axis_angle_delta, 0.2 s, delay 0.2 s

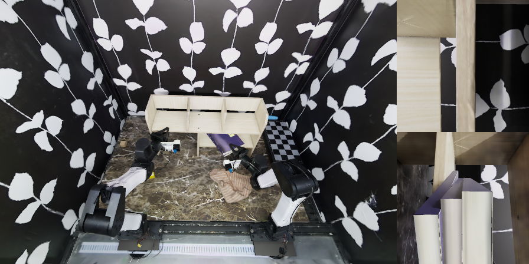R 387 -139 140, 78 63 -2, 2 0 100, 34. L 414 208 245, 92 -39 -3, -3 1 -100, 12. Camera -113 52 893, 63 -1 -78, 1 -100 2

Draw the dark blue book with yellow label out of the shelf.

right position: -0.1 0.2 0.1; rotation: -0.03 0.29 0.96 0.6; gripper: 7.5
left position: -0.1 0.1 -1.7; rotation: 0.13 0.99 0.00 3.7; gripper: 0.0
